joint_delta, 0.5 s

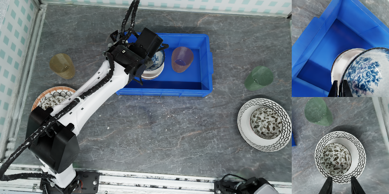R joints -46 75 71 -71 -24 -25, 230 -440 202, 46 12 -88, -25 -94 -25, 27. L joints -33 111 95 -51 -17 -67, 412 103 143, 47 6 -88, 56 -79 24, 5. Camera 74 53 846, 29 1 -96, 7 -100 1

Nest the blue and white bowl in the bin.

R500500500500500500501 L499513450549499500495
